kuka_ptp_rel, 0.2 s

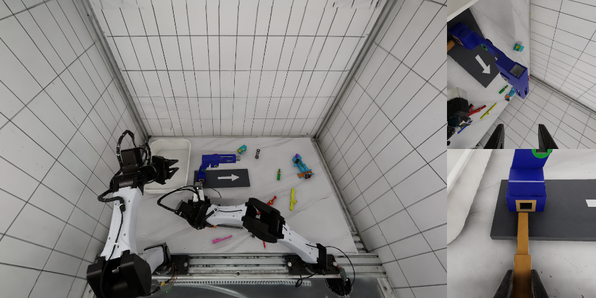R joints 71 143 103 -20 52 54, 299 178 34, 85 6 -52, 6 -100 -2, 15. L joints 14 66 62 -40 44 -77, 318 259 278, 65 -57 -51, 58 -6 81, 27. Camera -120 61 893, 65 0 -76, 0 -100 0

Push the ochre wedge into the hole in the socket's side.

R: PTP_REL {A1 -0.08, A2 0.06, A3 0.09, A4 0.06, A5 -0.06, A6 -0.12}
R: GRIP(0.0)
L: GRIP(26.6)
